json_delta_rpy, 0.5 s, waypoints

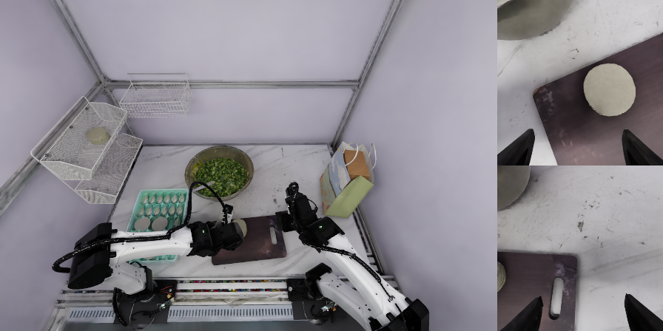R 226 -217 140, 61 11 -78, 18 -98 0, 79. L 184 31 90, 56 -10 -82, -31 -95 -9, 80. Camera -131 -60 876, 64 -1 -77, -1 -100 0

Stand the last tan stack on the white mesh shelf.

{"right": {"position": {"x": -0.3, "y": -0.1, "z": -0.3}, "rotation": {"roll": 0.0, "pitch": 0.1, "yaw": 0.0}}, "left": {"position": {"x": 1.8, "y": -31.0, "z": -2.3}, "rotation": {"roll": -5.7, "pitch": -3.1, "yaw": -0.8}, "grip": 0.87}}
